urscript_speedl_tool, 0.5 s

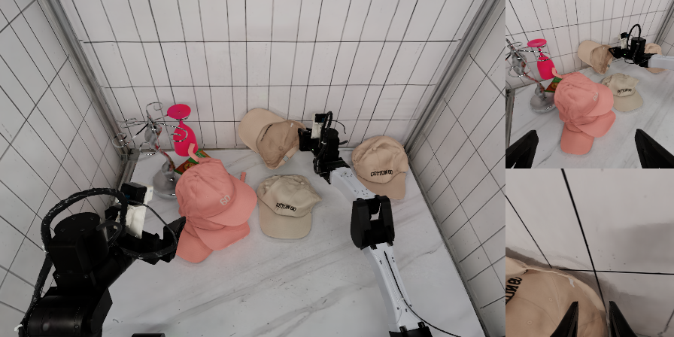R 195 790 843, -32 17 93, 93 23 28, 29. L -188 520 310, 34 38 86, 93 0 -37, 91. Camera 903, 0 77 64, 100 0 0

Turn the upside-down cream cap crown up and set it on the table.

speedl(in_tool([0.000, 0.000, 0.000, 0.00, -0.01, 0.00]), a=5) # right
rq_move(204) # right
speedl(in_tool([0.000, 0.000, 0.000, 0.00, 0.00, 0.00]), a=5) # left
rq_move(4) # left
